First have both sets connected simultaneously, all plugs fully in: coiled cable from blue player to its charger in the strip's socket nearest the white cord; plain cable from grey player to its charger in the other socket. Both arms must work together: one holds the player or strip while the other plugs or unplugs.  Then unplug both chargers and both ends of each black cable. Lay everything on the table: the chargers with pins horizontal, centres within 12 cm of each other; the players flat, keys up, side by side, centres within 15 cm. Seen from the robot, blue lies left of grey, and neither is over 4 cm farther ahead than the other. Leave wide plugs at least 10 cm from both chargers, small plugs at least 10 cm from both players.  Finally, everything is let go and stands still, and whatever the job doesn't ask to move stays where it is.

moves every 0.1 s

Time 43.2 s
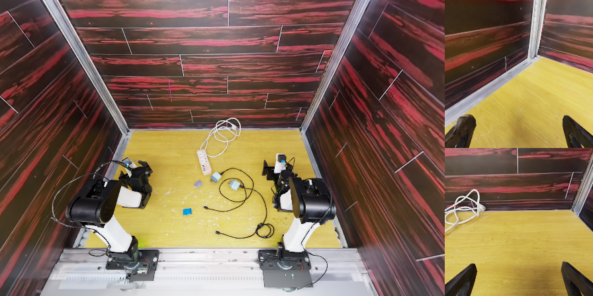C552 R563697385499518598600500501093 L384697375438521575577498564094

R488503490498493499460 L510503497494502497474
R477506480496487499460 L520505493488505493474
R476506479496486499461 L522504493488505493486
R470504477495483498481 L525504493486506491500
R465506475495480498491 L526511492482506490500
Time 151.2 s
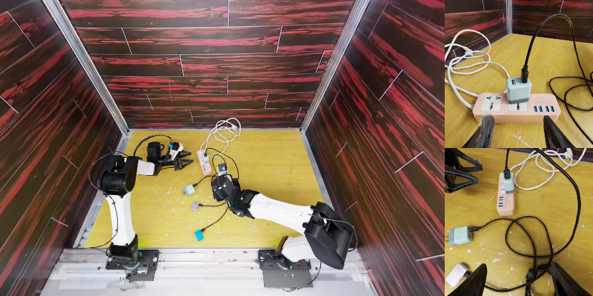C552 R499692350476564573595501530071 L457703394593520530531497405054

R521510477492499495500
R521509477492498496500
R518507480493498497500
R515507482494498497500
R513508484494499497500
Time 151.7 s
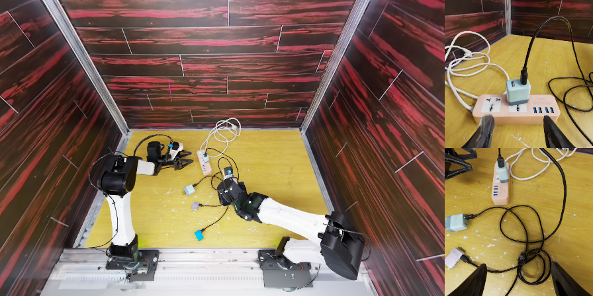C552 R505691344477567570595500531071 L457702395594519529530497405054

R512509486494499497500
R512508487495499497500
R511507487495499497500 L500502501
R511507487495499497500 L500502501
R509507489496499498500 L500502500
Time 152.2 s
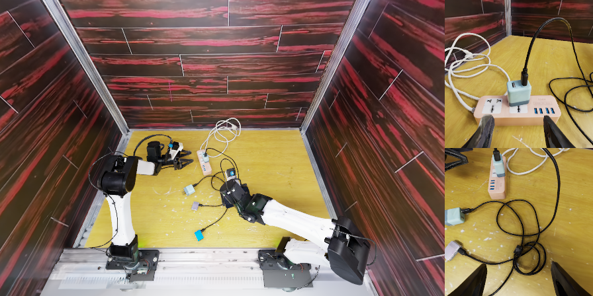C552 R508691342478569569595499531071 L457702395594519530530498405054

R507508491496499498500 L500503500
R505508492496499498500 L500503500
R503507493496499498500 L500503500
R503507494497499499500
R503506494497499499500
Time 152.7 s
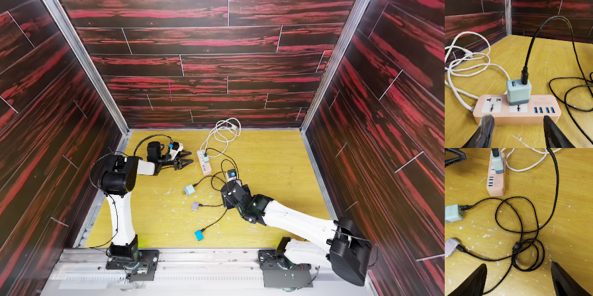C552 R509692341479570568595499531071 L457702395594519529531497405054

R502505495
R501503496
R501501498
hold
hold
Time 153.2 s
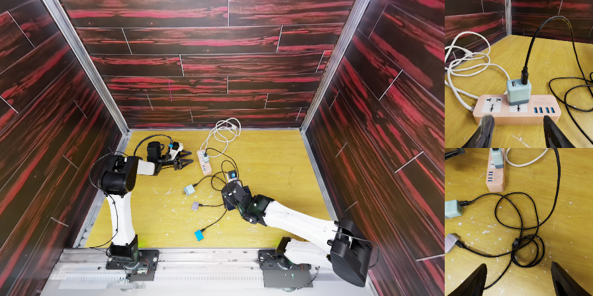C552 R509693339479572566595499531071 L457702395594519529531497405054

hold
hold
hold
L500501493497499508483
L500502487495498516483
L499501481493497522491
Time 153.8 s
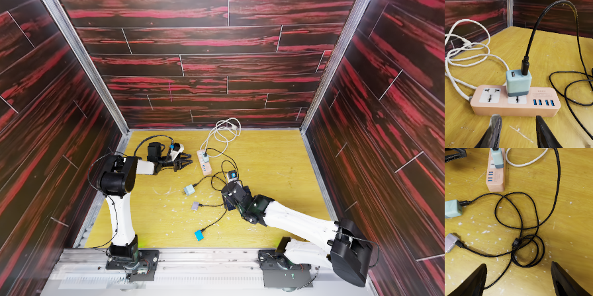C552 R509693339479572566595499531071 L456705393591528531533494406038

L499494478494497525500
L501494475493497527500
L500500473491497528500
L498505472489497528500
L496505471489497529500
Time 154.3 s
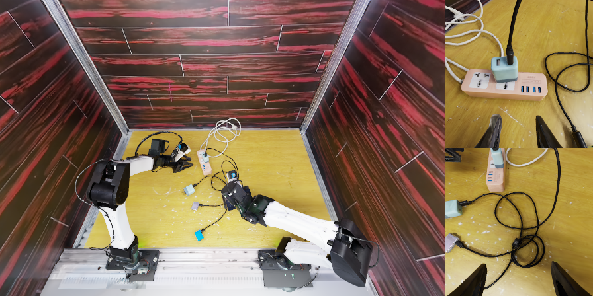C552 R509693339479572566595499531071 L457704386577557530539497408038

L494503471488497528500
L494500470488497528500
L493499471489496528500
L493499470488496528500
L494500470488496528500
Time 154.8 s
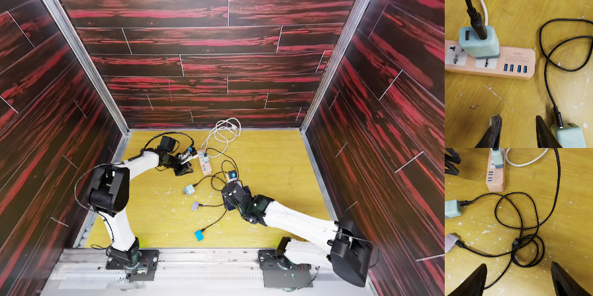C552 R509693339479572566595499531071 L458707378553582523542498409038

L494499471488495528500
L494501473487494527500
L494504473485494527500
L495510474483493527500
L495516472481493528500
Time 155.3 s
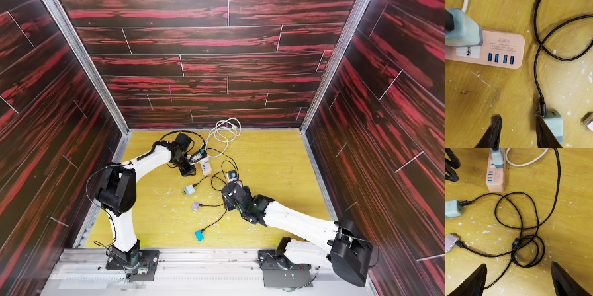C552 R509693339479572566595499531071 L461706373525596514546501411038

L494517470482493527500
L493513472484494525500
L491508475486494522500
L490503480489495516500
L490502481490496514500
